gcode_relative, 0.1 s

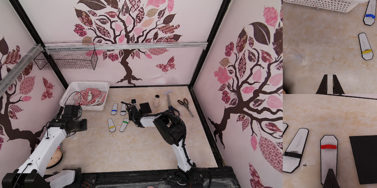R 440 -18 39, 77 11 -63, 15 -99 1, 0. L 276 301 151, 45 3 -89, 8 -100 0, 12. Camera -128 -49 894, 66 -3 -75, -4 -100 0

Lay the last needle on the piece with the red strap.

T1 G91 G1 X0.7 Y0.3 Z-0.9
T2 G91 G1 X0.0 Y0.0 Z0.0 A0.0 B0.0 C0.0 S12.0
